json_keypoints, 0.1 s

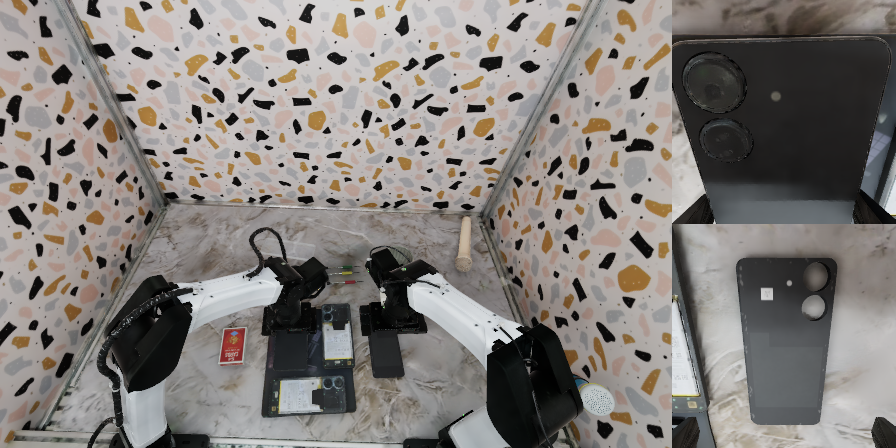R 245 -183 88, 7 0 -100, 7 -100 1, 100. L 252 53 49, 2 0 -100, 6 -100 0, 80. Camera -99 -40 831, 68 -1 -74, 1 -100 3
{"right": {"points": [236.0, -183.2, 207.4, 240.7, -123.3, 87.4, 249.0, -243.2, 88.1]}, "left": {"points": [250.4, 52.7, 168.9, 255.3, 3.1, 48.9, 249.4, 102.7, 49.0]}}

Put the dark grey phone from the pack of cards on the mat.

{"right": {"points": [235.9, -183.1, 207.4, 240.6, -123.3, 87.4, 249.0, -243.1, 88.1]}, "left": {"points": [253.2, 43.0, 170.5, 257.6, 2.4, 50.7, 251.9, 82.7, 50.3]}}
